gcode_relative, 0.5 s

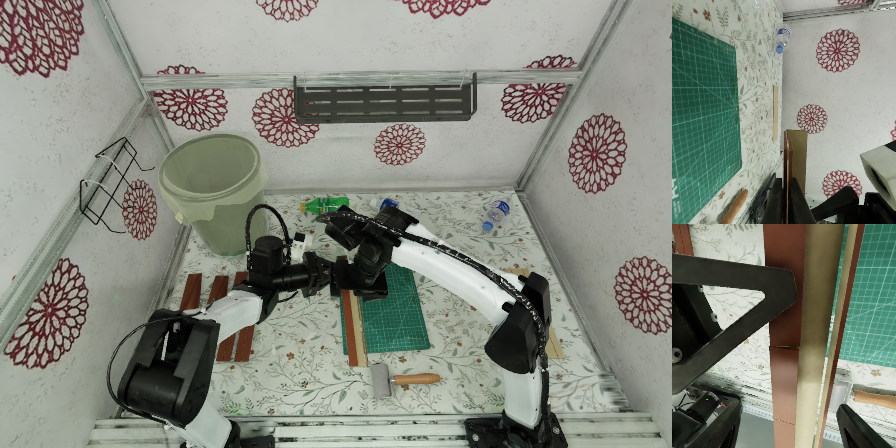R 261 24 192, 0 26 -97, 1 -97 -26, 71. L 340 42 177, 26 -93 -25, 0 -26 97, 4. Camera -104 68 878, 64 -3 -77, -7 -100 -2

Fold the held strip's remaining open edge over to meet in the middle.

T1 G91 G1 X-0.3 Y0.5 Z0.1 A0.0 B0.2 C0.1 S22.3
T2 G91 G1 X0.0 Y0.1 Z-1.4 A0.1 B0.2 C0.0 S0.0
